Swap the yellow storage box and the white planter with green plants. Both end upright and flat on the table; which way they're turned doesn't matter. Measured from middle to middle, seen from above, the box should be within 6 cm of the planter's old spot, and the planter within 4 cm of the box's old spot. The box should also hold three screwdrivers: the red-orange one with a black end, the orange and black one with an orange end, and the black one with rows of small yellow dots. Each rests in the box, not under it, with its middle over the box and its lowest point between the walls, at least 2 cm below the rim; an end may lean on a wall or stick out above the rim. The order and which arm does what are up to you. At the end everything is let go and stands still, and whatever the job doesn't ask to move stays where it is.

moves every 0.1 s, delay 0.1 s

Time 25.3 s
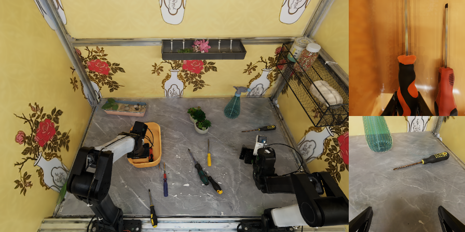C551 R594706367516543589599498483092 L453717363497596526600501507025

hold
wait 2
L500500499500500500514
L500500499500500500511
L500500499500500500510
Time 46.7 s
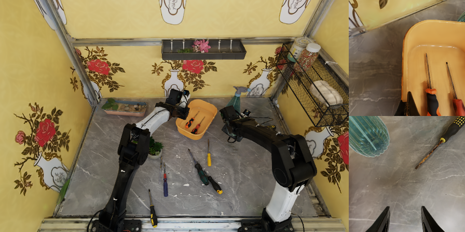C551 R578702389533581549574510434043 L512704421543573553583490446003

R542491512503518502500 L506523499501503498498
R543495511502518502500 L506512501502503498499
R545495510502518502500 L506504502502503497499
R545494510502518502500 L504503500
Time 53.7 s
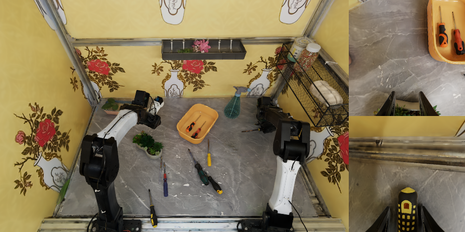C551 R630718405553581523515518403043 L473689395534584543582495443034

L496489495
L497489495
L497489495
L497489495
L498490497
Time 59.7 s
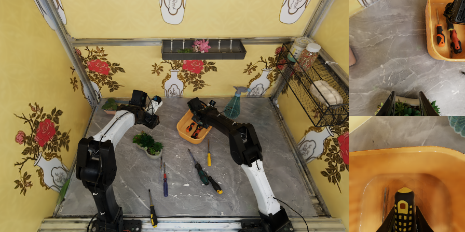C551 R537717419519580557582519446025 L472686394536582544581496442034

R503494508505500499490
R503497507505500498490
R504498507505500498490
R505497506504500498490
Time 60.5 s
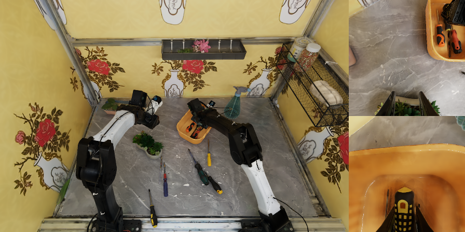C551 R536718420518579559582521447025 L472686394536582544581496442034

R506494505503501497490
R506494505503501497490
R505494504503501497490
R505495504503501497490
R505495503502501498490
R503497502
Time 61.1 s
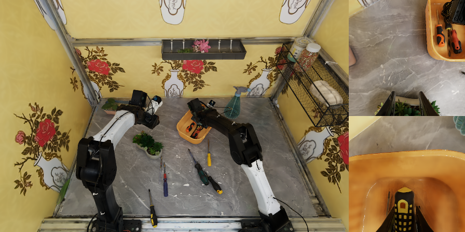C551 R537717421520577561583520447025 L472686394536582544581496442034

R502498500
R500498500
hold
hold
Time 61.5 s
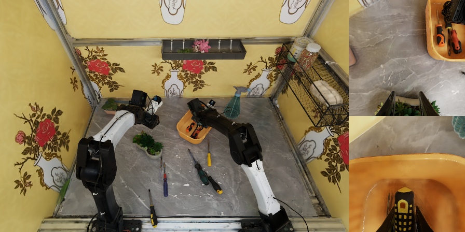C551 R537717421520577561583520447025 L472686394536582544581496442034

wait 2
R500499499500500500514
R500499499500500500511
R500499499500500500509
hold
R498499500
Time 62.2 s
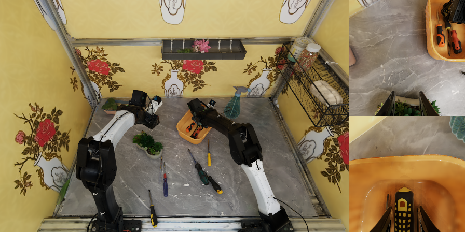C551 R538717421521576561583519447036 L472686394536582544581496442034

R498499500
R500486498
R502474496
R504461494
R504448493
R503436492502499502500
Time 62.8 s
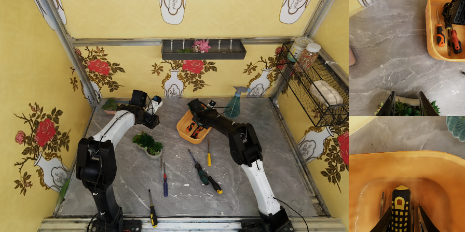C551 R539715418523578558583515446036 L472686394536582544581496442034

R502428491502499503500
R500432484500499503500
R499441475498499502500
R497452472496499502500
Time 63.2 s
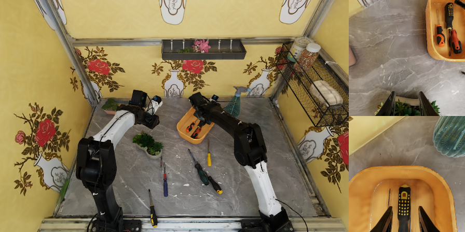C551 R541700415524579557583514446036 L472686394536582544581496442034

R494458473497499502500
R492467481498499503500
R492472487500499504500
R495474494502500505500
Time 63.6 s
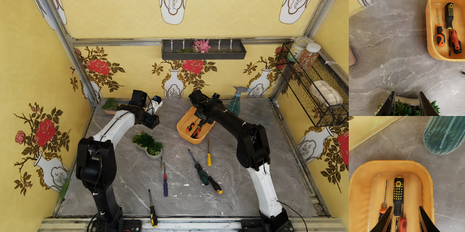C551 R540697410525581553584510447036 L472686394536582544581496442034

R495475496503500505500
R495475497503500505500
R495474498503500505500
R495476498503500505500
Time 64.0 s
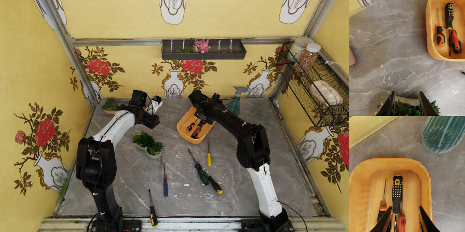C551 R540694409523581554584512446036 L472686394536582544581496442034

R495482500503500504500
R497493499
R498502500
R499507500
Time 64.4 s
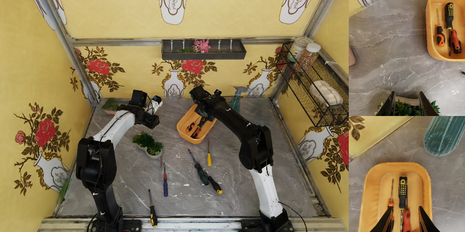C551 R539689409521580556583516447036 L472686394536582544581496442034

R500507500
R500506500
R500506500
R500506500
R500506500
R500506501
R500506501
R500505500
R500506500
R500505500
R500505501
R501505501
R501504501
R501502501
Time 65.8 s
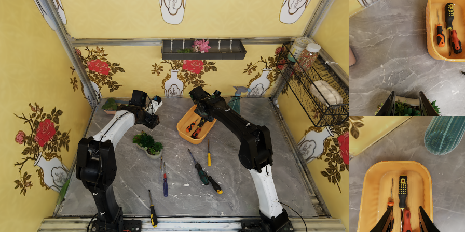C551 R539690409521581555583515447036 L472686394536582544581496442034

R501500500
hold
hold
hold
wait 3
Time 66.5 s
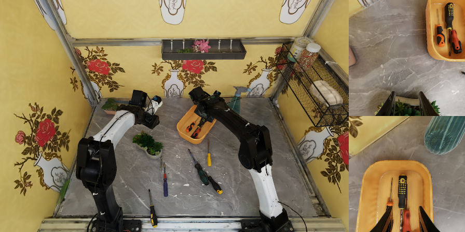C551 R539691409521581555583515447036 L472686394536582544581496442034

R500498501
R500498500
R500497500
R500498501
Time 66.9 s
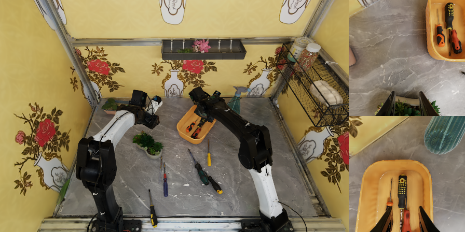C551 R539691409521581555583515447035 L472686394536582544581496442034

R500498501
R500498501
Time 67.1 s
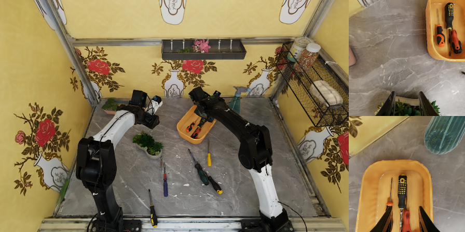C551 R539691409521581555583515447035 L472686394536582544581496442034

done
